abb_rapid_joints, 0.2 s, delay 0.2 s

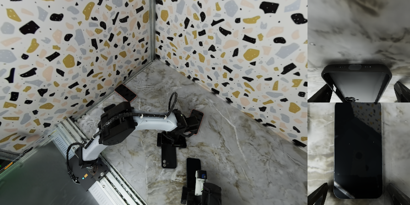R joints 33 83 30 -11 -4 -2, 240 -141 15, 35 29 -89, 59 -81 -3, 92. L joints -33 128 93 -61 12 -72, 315 63 15, -18 -13 -97, 64 -77 -1, 92. Camera 120 2 769, 38 35 -86, 67 -74 0
T_ROB_R: MoveAbsJ [33.1,83.1,30.4,-11.4,-4.0,-2.4], vmax, fine, tool0;
T_ROB_R: g_MoveTo 92.3;
T_ROB_L: MoveAbsJ [-33.0,127.7,93.4,-61.3,12.1,-71.8], vmax, fine, tool0;
T_ROB_L: g_MoveTo 92.3;

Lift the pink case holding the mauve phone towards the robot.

T_ROB_R: MoveAbsJ [33.0,79.0,34.6,-19.3,-4.1,-2.2], vmax, fine, tool0;
T_ROB_R: g_MoveTo 92.8;
T_ROB_L: MoveAbsJ [-31.9,121.8,95.2,-68.4,9.7,-74.6], vmax, fine, tool0;
T_ROB_L: g_MoveTo 92.4;
